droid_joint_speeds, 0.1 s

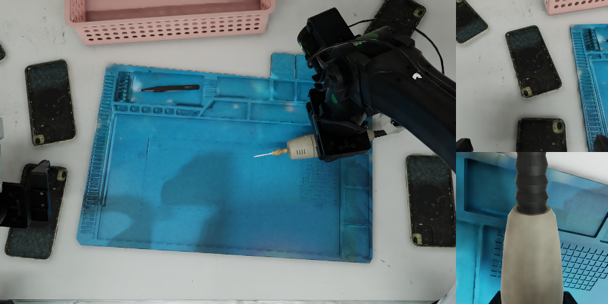R joints 24 106 72 -58 -4 106, 283 -157 55, -6 4 -100, -98 -17 5, 35. L joints -5 32 20 -30 -1 2, 227 288 119, 75 -3 -66, -8 -100 -4, 87. Camera -5 -6 859, 32 0 -95, 0 -100 0

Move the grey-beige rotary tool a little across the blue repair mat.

[-0.02, 0.05, -0.11, 0.14, 0.01, 0.22, 1.00, -0.10, -0.30, -0.06, -0.35, -0.01, -0.10, 0.00]
